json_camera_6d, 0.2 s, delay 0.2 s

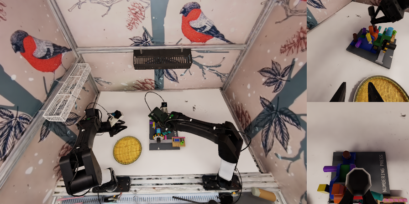R 64 119 850, 0 2 100, 100 0 0, 10. L -176 139 796, 77 2 64, 46 68 -57, 32. Camera 883, -1 -64 -77
{"right": {"position": [0.064, 0.119, 0.850], "rotation": [-0.004, -1.000, 0.016, 1.000, -0.004, -0.004], "gripper": 0.010}, "left": {"position": [-0.176, 0.139, 0.796], "rotation": [0.444, -0.735, -0.513, 0.458, 0.678, -0.575], "gripper": 0.032}}

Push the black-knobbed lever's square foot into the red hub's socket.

{"right": {"position": [0.063, 0.130, 0.857], "rotation": [-0.017, -0.999, 0.050, 1.000, -0.017, -0.006], "gripper": 0.002}, "left": {"position": [-0.176, 0.139, 0.796], "rotation": [0.443, -0.735, -0.513, 0.458, 0.677, -0.576], "gripper": 0.032}}
